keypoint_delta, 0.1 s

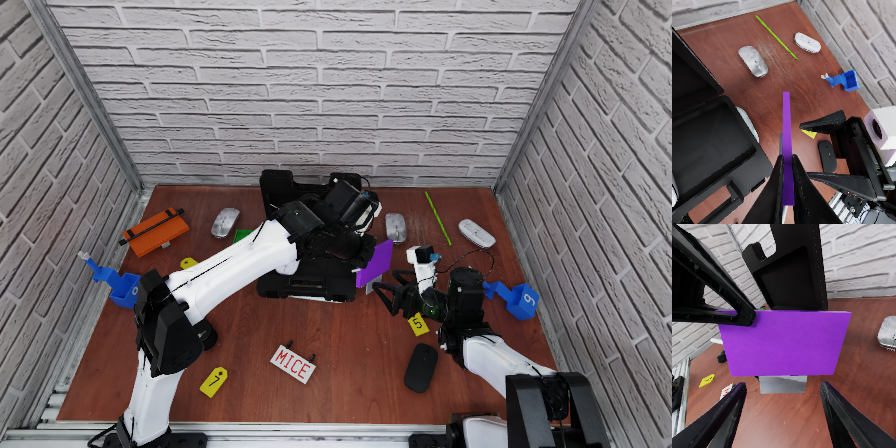R 128 729 434, -74 26 62, 67 39 63, 75. L 76 665 464, 52 79 33, 77 -27 -57, 9. Camera 881, 1 77 63, 100 -2 0

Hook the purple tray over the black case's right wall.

R528494473497512490503513496 L504503491481499533492491520
